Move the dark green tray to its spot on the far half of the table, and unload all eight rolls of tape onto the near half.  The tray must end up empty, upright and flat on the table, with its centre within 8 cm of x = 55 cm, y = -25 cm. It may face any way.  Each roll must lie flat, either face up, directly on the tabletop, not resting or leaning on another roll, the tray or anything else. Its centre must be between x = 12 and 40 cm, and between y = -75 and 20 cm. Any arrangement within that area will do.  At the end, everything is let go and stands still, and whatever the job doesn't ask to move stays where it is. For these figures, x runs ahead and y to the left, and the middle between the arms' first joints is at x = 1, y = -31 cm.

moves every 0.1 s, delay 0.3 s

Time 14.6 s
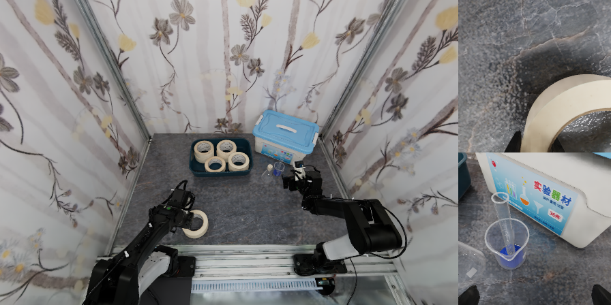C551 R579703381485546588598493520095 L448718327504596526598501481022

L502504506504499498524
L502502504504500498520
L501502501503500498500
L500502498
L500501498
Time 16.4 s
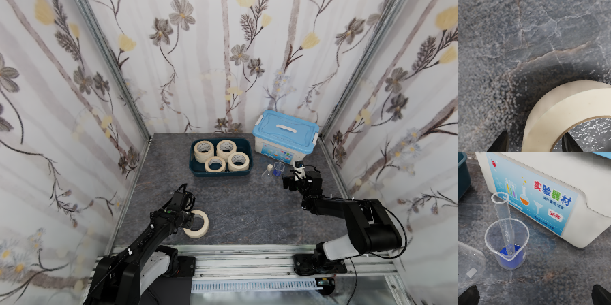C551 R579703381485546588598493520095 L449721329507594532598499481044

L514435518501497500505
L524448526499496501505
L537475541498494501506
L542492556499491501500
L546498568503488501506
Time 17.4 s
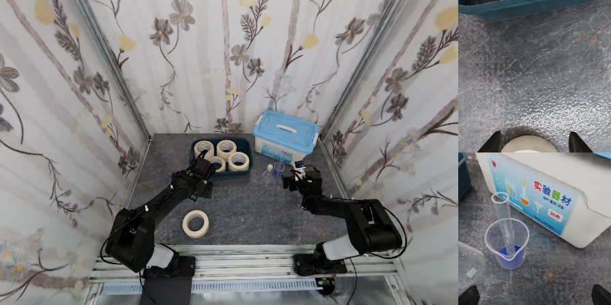C551 R579703381485546588598493520095 L470699357504594535599501486057

L549496572508491499500
L544498563506492500500
L531500544503493501500
L522502529501495503500
L510505511499496504500
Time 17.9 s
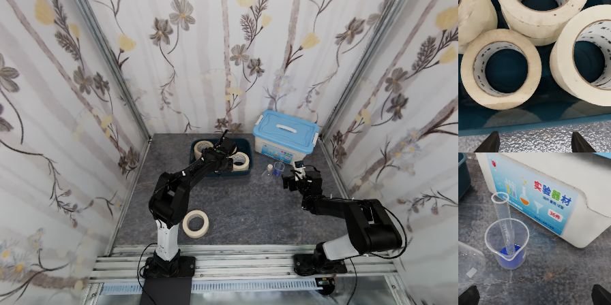C551 R579703381485546588598493520095 L492698390504589546600499494060

L504506502499497504500
L501507498499497503500
L501506498499497503500
L501506499499498502500
L502506499499498502500
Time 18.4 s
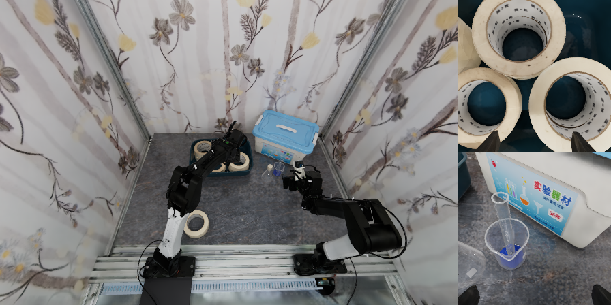C551 R579703381485546588598493520095 L499697401503587549600498497060

L502504500
L502503501
hold
hold
hold
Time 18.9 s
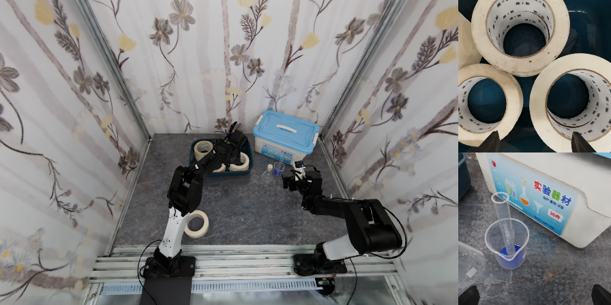C551 R579703381485546588598493520095 L499699400500588547600500499060

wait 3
L501507504
L501514508
L502525515
L504532520
L505528519
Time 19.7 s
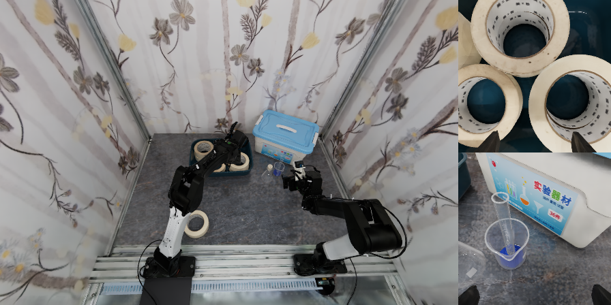C551 R579703381485546588598493520095 L499699401500588547600501499060

L503520518
L501506514503500498500
L499499511503501498500
L499497508503501499500
L498498507
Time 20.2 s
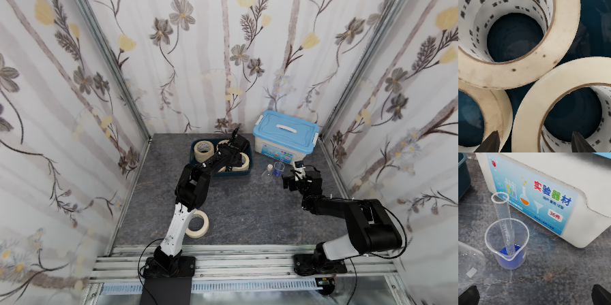C551 R579703381485546588598493520095 L501711405499589546600502500060

L498498505
L497498505501501500460
L497499504501501500460
L497499503500500500460
L498502498499501500477
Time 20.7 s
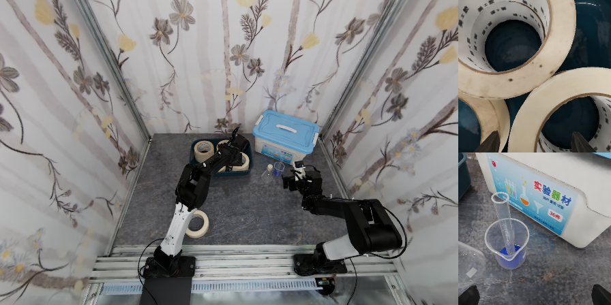C551 R579703381485546588598493520095 L502711406500588547600501499051

L498502498499500500478
L498502498499500500478
L498502498
L497491497
L497479495
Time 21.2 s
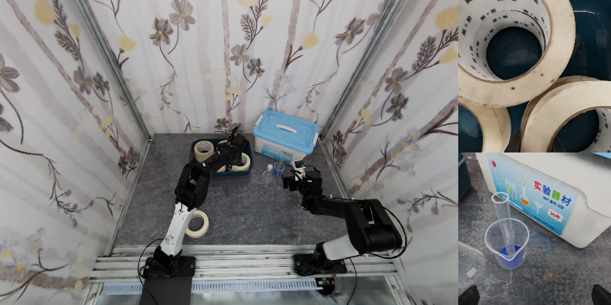C551 R579703381485546588598493520095 L501710407500587549600500499022

L497453495499505501490
L499426496500510500490
L508419479501517499490
L517425459502522498490
L526450429500529498490
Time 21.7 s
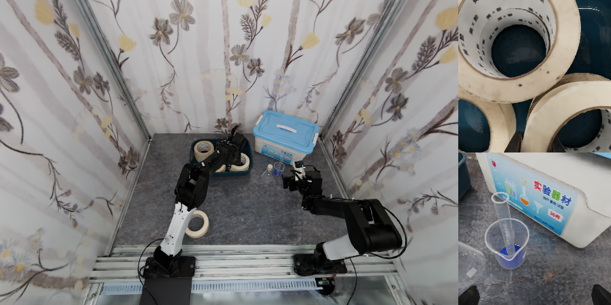C551 R579703381485546588598493520095 L500707407499589546600502497022

L535465414501535497490
L548476408502540496490
L555478414505541493490
L555486422506539491490
L551496424506537490490
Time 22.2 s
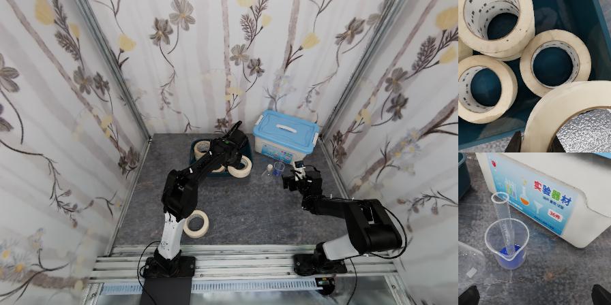C551 R579703381485546588598493520095 L502691387509591540595504469022

L547513431505533490490
L546527437505530490490
L541534449505522489490
L538534458505516489490
L533523476506509487490
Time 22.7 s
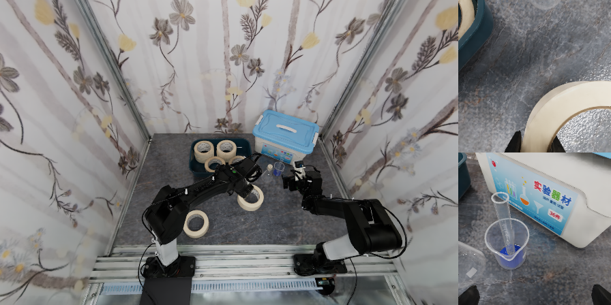C551 R579703381485546588598493520095 L516699353526592528570502428022

L531516490506505487490
L526510500505502488490
L522509502504500490490
L518506501503500492490
L517504501502500493490
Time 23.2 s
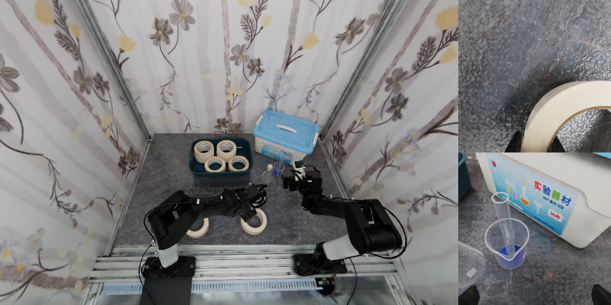C551 R579703381485546588598493520095 L522717338533591524556501417022

L514503501502500494523
L511503499501500495523
L508502497500500496520
L507501497
L507500497
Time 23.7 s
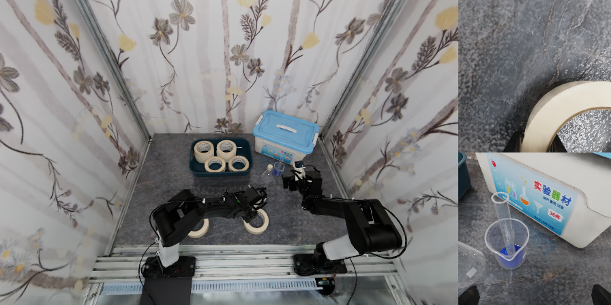C551 R579703381485546588598493520095 L525721339538589526556501417034

L507500496
L506501495
L505501496
L504500496
L503500497
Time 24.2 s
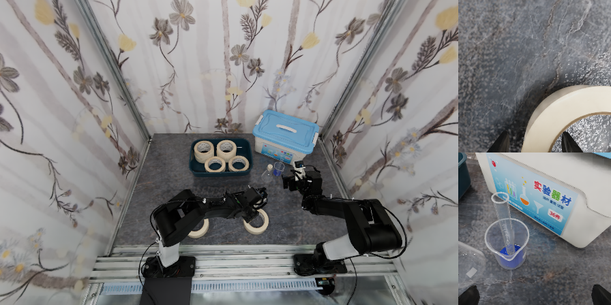C551 R579703381485546588598493520095 L526721340539588527556501417044

L502500497
hold
hold
hold
hold
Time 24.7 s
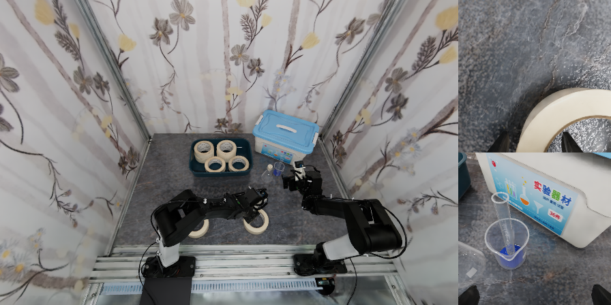C551 R579703381485546588598493520095 L527721339540588527556500417044

L499489500
L499479500
L499455501500497501500
L500429504500494500500
L488419519501489498505
L470427531500485500505
L444459543496479504507
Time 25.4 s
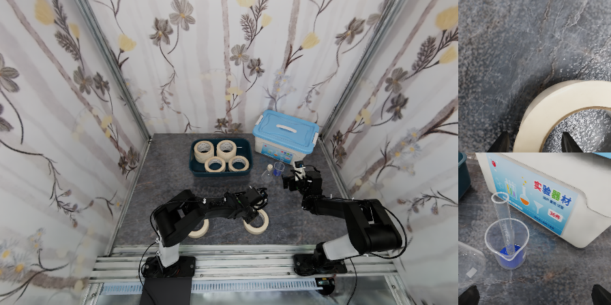C551 R579703381485546588598493520095 L526719338537589525557499418044

L427482555493473507505
L423493558493471507506
L427492558494471505500
L433491559495472504506
L433495560494472505505
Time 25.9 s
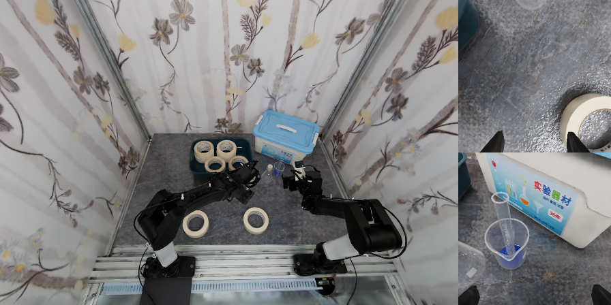C551 R579703381485546588598493520095 L514700354531590532575497433053

L432498560494473505500
L431498559494474505500
L435497553495479505500
L440496547496483504500
L454497532497489504500
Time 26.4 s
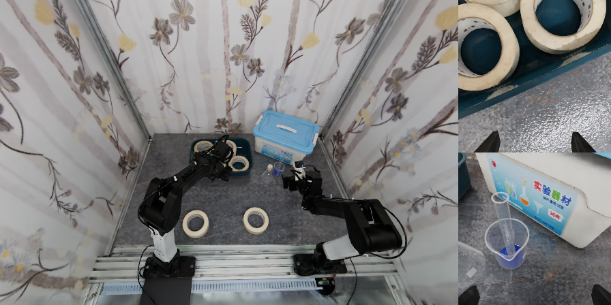C551 R579703381485546588598493520095 L487699379515593534594497467060

L465497522497495503500
L479497509497499503500
L488495503498501503500
L492495499
L494495499
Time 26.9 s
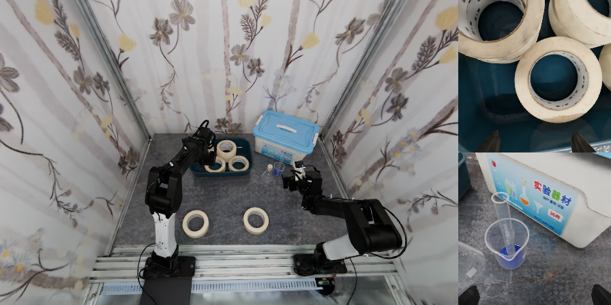C551 R579703381485546588598493520095 L469699396507594533599498486060

L494494501
L494494501
L494495502
L494498501
L495500500
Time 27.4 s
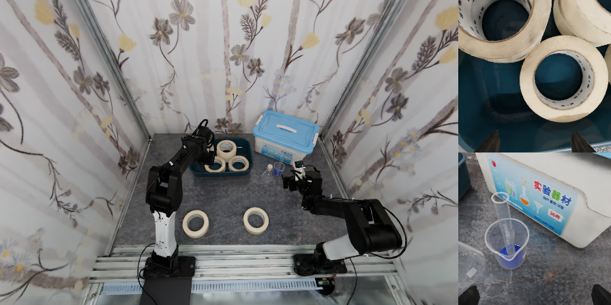C551 R579703381485546588598493520095 L468699396506595531599499486060

L498501500
hold
hold
hold
hold
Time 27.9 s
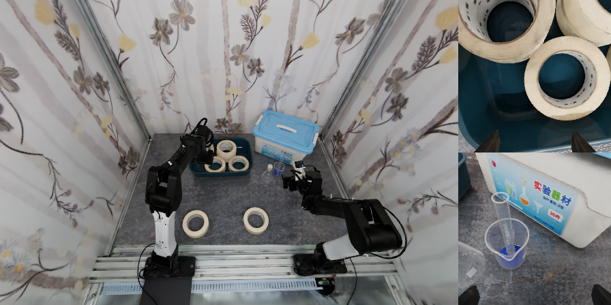C551 R579703381485546588598493520095 L466698396505595531599500485060

hold
L501507504
L502514509
L502528517
L503538523
L503541527
L502538529504500499500
L502525527505500498500
L501515524505500498500
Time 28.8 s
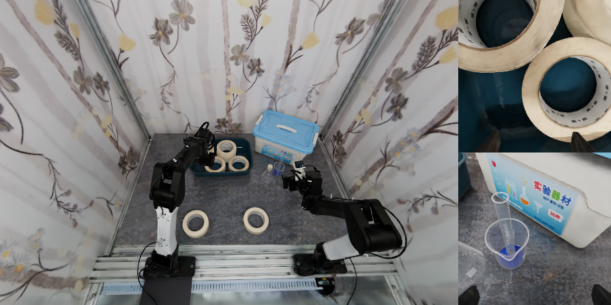C551 R579703381485546588598493520095 L467709399504596528599500485060

L501503518505500498500
L501498512504500498500
L501497507503500499500
L501497505
L501497504
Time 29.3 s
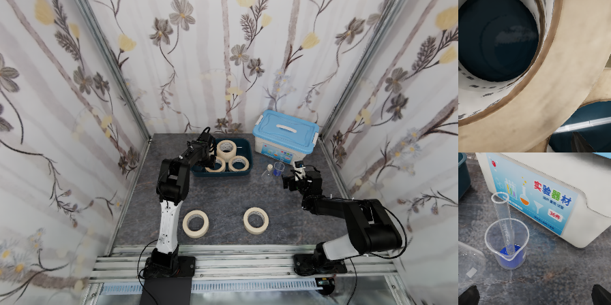C551 R579703381485546588598493520095 L467720406504596529599500486060

L501498504502500499460
L500498503502500499460
L500498502501500499460
L501499501500500499478
L501499500500500499479
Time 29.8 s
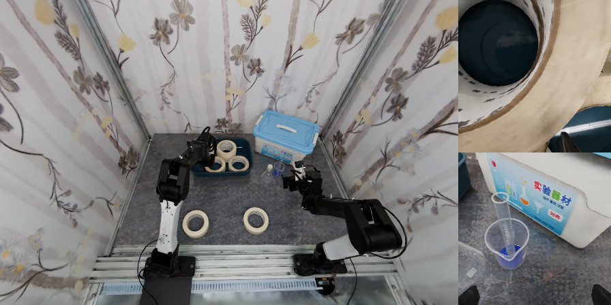C551 R579703381485546588598493520095 L467719407504595531599500486032

L501499500500500499480
L500499500500500500480
L500489498
L499479496
L499454495500498500490
L498430494500497500490
L494409488502494499490
L490399479502491499490
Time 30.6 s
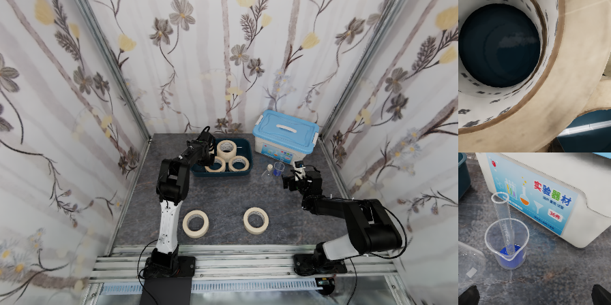C551 R579703381485546588598493520095 L467718407504595530599500486021

L474417455502488499490
L461438435500485500490
L449466418499483501490
L446482419499483501490
L449490425501483500490
